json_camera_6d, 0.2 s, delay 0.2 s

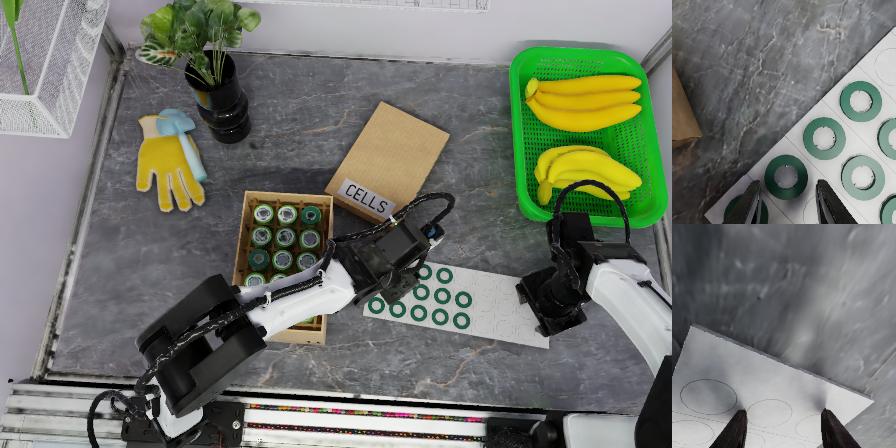R 354 161 882, -2 44 90, 36 84 -41, 50. L 118 81 900, 41 4 91, 57 77 -29, 37. Camera 901, 0 -34 -94
{"right": {"position": [0.354, 0.161, 0.882], "rotation": [0.932, -0.315, 0.180, 0.362, 0.840, -0.405], "gripper": 0.050}, "left": {"position": [0.118, 0.081, 0.900], "rotation": [0.713, -0.637, -0.291, 0.571, 0.770, -0.286], "gripper": 0.037}}

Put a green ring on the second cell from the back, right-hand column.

{"right": {"position": [0.356, 0.161, 0.884], "rotation": [0.935, -0.311, 0.169, 0.353, 0.841, -0.410], "gripper": 0.050}, "left": {"position": [0.117, 0.086, 0.913], "rotation": [0.723, -0.637, -0.267, 0.571, 0.769, -0.288], "gripper": 0.038}}
